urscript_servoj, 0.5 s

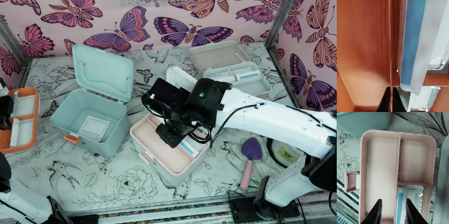R joints 58 86 81 -65 10 14, 195 -33 192, 31 20 -93, 68 -73 6, 32. L joints 25 95 94 -90 -1 17, 260 429 196, -1 0 -100, 14 -99 0, 2. Camera -128 5 782, 55 -6 -83, -10 -99 0
servoj([1.0207, 1.5072, 1.4097, -1.1303, 0.1668, 0.2485]) # right
rq_move(166) # right
servoj([0.4377, 1.6604, 1.6482, -1.5646, -0.0164, 0.2937]) # left
rq_move(249) # left

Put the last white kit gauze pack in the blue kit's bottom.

servoj([0.9811, 1.3489, 1.3086, -1.1291, 0.1264, 0.2612]) # right
rq_move(255) # left
